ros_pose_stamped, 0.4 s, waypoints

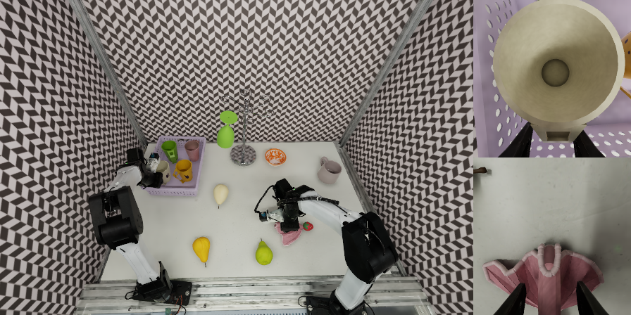R 277 -138 38, -1 -1 -100, 100 9 -1, 49. L 407 452 74, 41 1 -91, -1 -100 -1, 43. Camera -69 44 879, 63 5 -77, 9 -100 1
right_pose: {position: {x: 0.2765, y: -0.1382, z: 0.0383}, orientation: {x: -0.673, y: -0.740, z: 0.004, w: 0.000}}
right_gripper: {position: 0.0492}
left_pose: {position: {x: 0.4072, y: 0.4516, z: 0.0738}, orientation: {x: -0.978, y: 0.004, z: -0.210, w: 0.004}}
left_gripper: {position: 0.0430}

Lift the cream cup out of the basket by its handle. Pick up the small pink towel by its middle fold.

right_pose: {position: {x: 0.2763, y: -0.1391, z: 0.0332}, orientation: {x: -0.679, y: -0.734, z: 0.007, w: 0.001}}
right_gripper: {position: 0.0485}
left_pose: {position: {x: 0.4063, y: 0.4505, z: 0.0719}, orientation: {x: -0.978, y: 0.002, z: -0.209, w: 0.002}}
left_gripper: {position: 0.0420}
